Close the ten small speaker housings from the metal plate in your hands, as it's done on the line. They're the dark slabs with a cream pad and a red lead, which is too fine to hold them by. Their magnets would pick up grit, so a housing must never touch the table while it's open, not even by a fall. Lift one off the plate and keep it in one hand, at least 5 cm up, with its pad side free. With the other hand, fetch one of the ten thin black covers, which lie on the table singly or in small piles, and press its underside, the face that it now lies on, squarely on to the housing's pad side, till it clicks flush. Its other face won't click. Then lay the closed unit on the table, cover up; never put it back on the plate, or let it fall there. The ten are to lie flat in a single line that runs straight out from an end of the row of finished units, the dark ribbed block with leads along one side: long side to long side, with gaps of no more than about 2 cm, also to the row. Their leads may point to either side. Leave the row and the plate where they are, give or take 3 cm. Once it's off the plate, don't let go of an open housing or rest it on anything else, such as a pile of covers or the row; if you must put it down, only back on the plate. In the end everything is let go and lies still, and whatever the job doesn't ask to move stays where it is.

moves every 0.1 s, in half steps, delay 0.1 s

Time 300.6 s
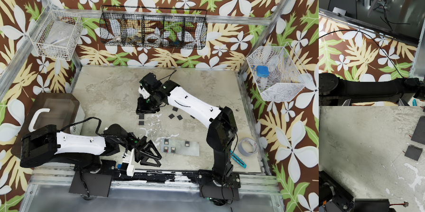C558 R479690354452588500585546524028 L509663290582485445498596471043

R514662493494540420490 L504494508
R530640495499530434490 L504494506
R544604500500520450490 L502496504
R544578508500514462490
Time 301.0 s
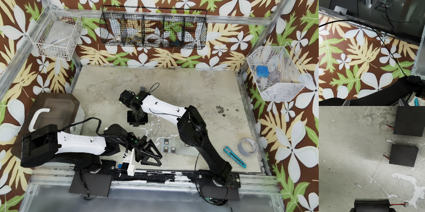C558 R475718351485599498598515509028 L509663291583484446500596471043

R540554508499510470490
R536540504499506476490
R532530502499504480490
R532522502499502482490
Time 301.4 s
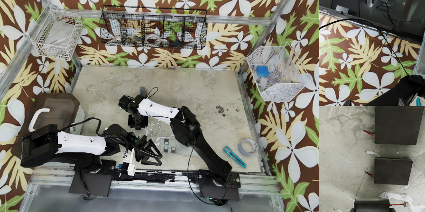C558 R477727351494600497600506504028 L509662291583483447501596471043

R532520502499502482490
R532522500499502482490
R530520503499502482490
R530516503499502482490
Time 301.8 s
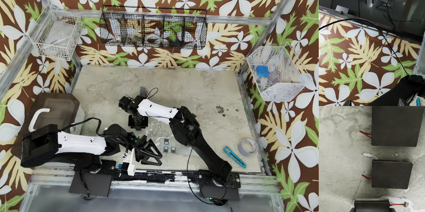C558 R477728351495600496600505504028 L509662291583483447501596471043

R530512503499502484490
R528508503501502484490
R528504503501500486490
R528504505501500486490
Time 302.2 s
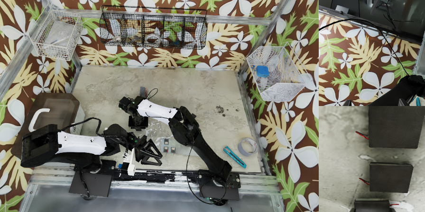C558 R477730351496600496600504504028 L509662291583483447501596471043

R526504503499500486490
R520504501500500490490
R514504501500500492490
R510502502
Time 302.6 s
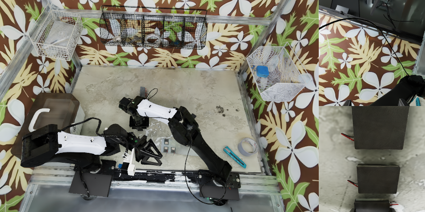C558 R480730351501600497600499504028 L509662291583483447501596470043

R504500502
hold
hold
hold
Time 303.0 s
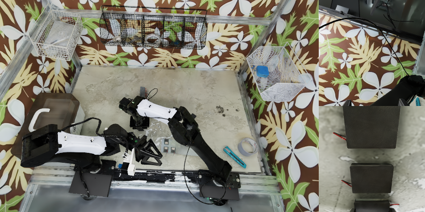C558 R481730351503600497600497504028 L509662291583483447501596470043

hold
R498500500500500502514
R498500500500500502507
hold
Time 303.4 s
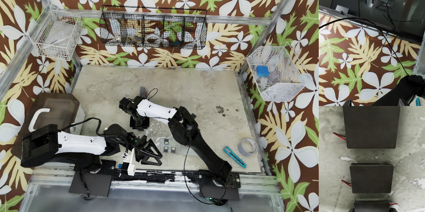C558 R481730351503600497600497504034 L509662291583483447501596470043

hold
hold
hold
hold
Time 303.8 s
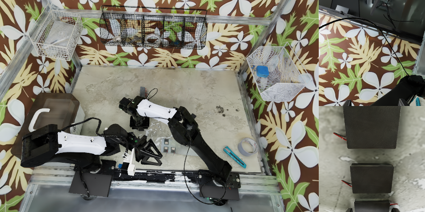C558 R481730351503600497600497504035 L509662291583483447501596470043

R496486500500500504518
R494472502502500506518
R496428506507496512510
R497384510509492516500
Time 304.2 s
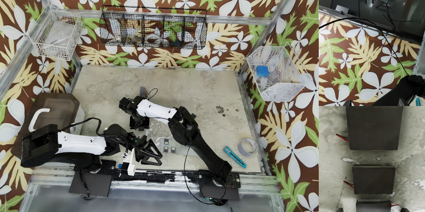C558 R480730351502600497600498504052 L509662291583483447501596470043

R525340515513474517500
R555310519517456519500
R597316515521434517500
R630342504523420511500
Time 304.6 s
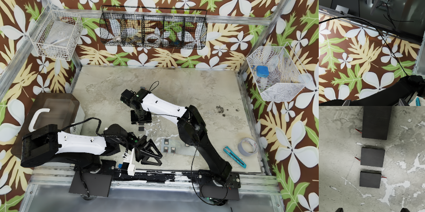C558 R484711354495600503599505516052 L509662291583483447501596470043

R650388487524406503500
R647420477530398503500
R642458465534392500500
R634478461540390500500
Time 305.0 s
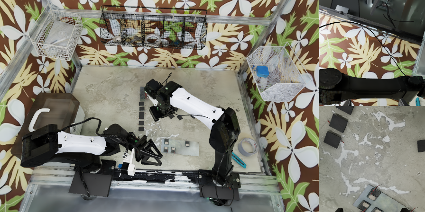C558 R510695351491599509584503554052 L509662291583483447500596470043

R624508456544390500500
R614530456546390498500
R594558459546398496500
R576574466544406494500
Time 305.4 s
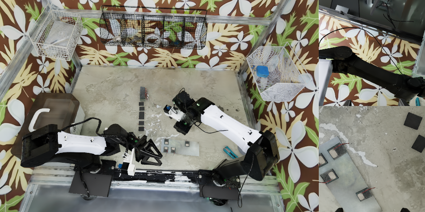C558 R536700339488598517549491587052 L509662291583483447500596470043

R541576484532428494500
R516570499518448493500
R493546514510468496500
R489532515502482498500
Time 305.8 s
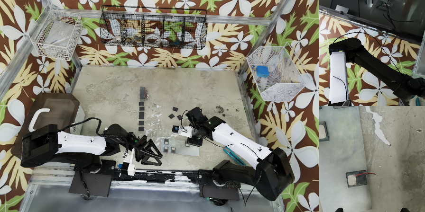C558 R546714332488597521517481597052 L509662291583483447500596470043

R491514512502490502500
R492502508504494504500
R494496506504496504500
R494496502
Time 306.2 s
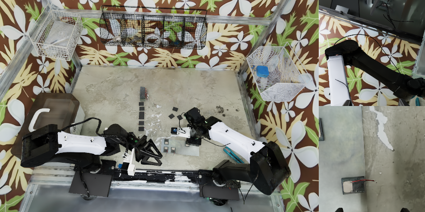C558 R546718333489597520512481597052 L509662291583483447500596470043

R494496502
R494496502
R494496502
R496496500
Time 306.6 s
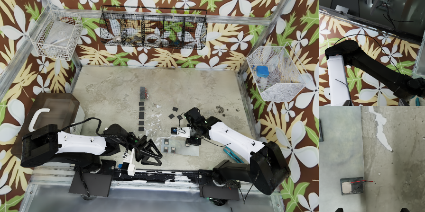C558 R545718334488597521511481597052 L509662291583483447500596470043

R496498500
hold
hold
hold
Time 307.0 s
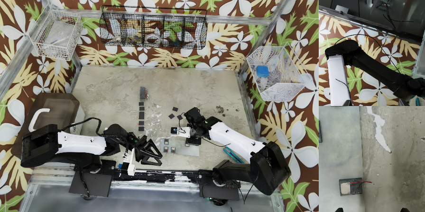C558 R545718334488597522511480597052 L509662291583483447500596470043

hold
R494512492494500498492
R489524489488500493492
R489542483479500487495
R487552479475500481500
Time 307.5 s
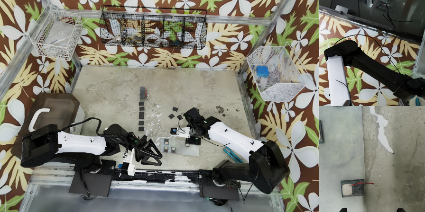C558 R545720333489598518510483598045 L509663291583483447500596470043

R493544484479502483500
R496532494485504487500
R500520500492504490500
R498514502494504492500
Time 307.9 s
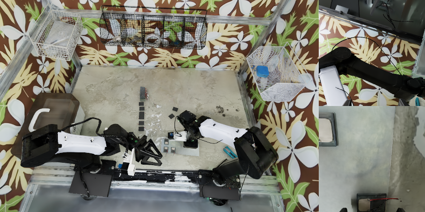C558 R545728329497600506508495600045 L509663291583483447500596470043

R498512502496504492500
R498510502496502492500
R498508504496502494500
R500506504496502494500
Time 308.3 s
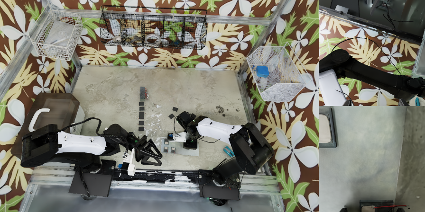C558 R545730328500600502509498600045 L509663291583483447500596470043

R498506504
R498506506
R498506506
R498506506
R498504506
R498504506
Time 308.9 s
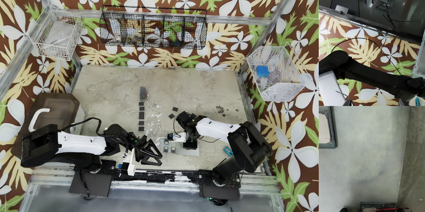C558 R546731328501600501509499600045 L509663291583483447500596470043

R498504504
R500504504
R500504504
R500504502
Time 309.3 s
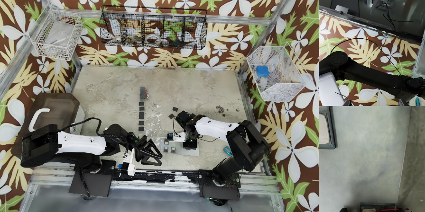C558 R546731328502600499509500600045 L509663291583483447500596470043

R500504502
R500504504
R500504504
R500504504
R500504504
R500504504
R500504504502502498486 L500500500500500500522
R500504502502502498486 L500500500500500500522
R500504500502500498492 L500500500502500500512
R502504496
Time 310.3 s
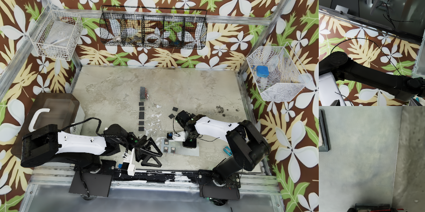C558 R545731329502600501510499600032 L509663291583483447500595470064

R504504496
R504504496
R504504496498500498494
R504504496498500498494 L498496500
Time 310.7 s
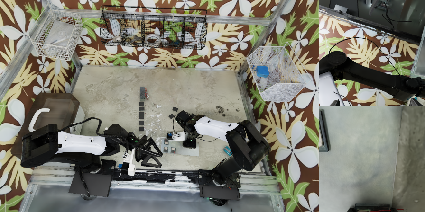C558 R545731329502600501510499600031 L509663291583484446499595470065

R504504496 L498496500
R504504498 L500494500
R504504498 L500496500
R504504496
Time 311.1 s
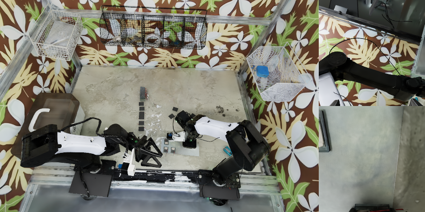C558 R545731329502600501510499600029 L509663291583484446500596471065

R498490504506500504487 L501496516500496498500
R493474510512500509487 L500496532500490498500
R475432525519504519488 L494496572500474498500
R458388540524508531490 L489496605498462498500
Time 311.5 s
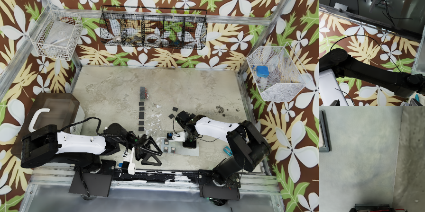C558 R545730329501600503510497599028 L509663294585484449501596471065

R432352541521520553490 L474496629498452498500
R416338534514532573490 L465502638496450500500
R415342514502534588490 L460504620496456502500
R416348502495534598490 L461504598494462502500
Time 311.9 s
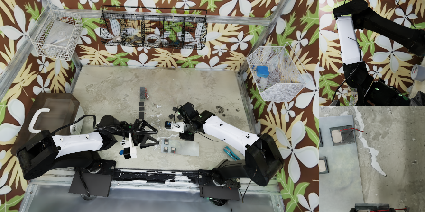C558 R534711337476596518521487597028 L505662316595483475511596474065

R418340492493526604490 L471504560494476502500
R413328488496518612490 L478508539492484502500
R422318470496504616490 L489510521492494502500
R432316453494492616490 L495512510492498502500
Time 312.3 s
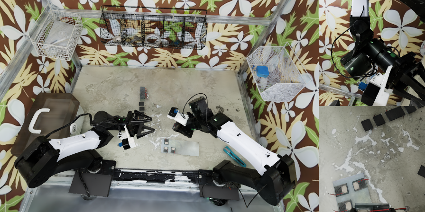C558 R524690337438575524539503592028 L500661327598482490515596477065

R441320435495476608490 L498510502492500502500
R446324423499466600490 L500508502494500502500
R443366439502468572490 L500508502494500502500
R438404457504474550490 L500506502494500502500
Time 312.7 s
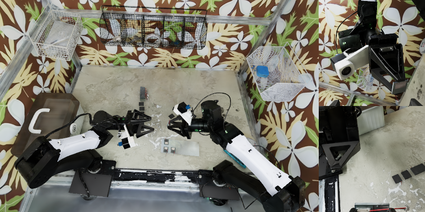C558 R515669329409537518528524593028 L499661328598483490515596477065

R445436475505484530490 L500506502494500502500
R459458488507492520490 L500506502
R482468499509500514490 L500506502
R494464502511502511490 L500504502
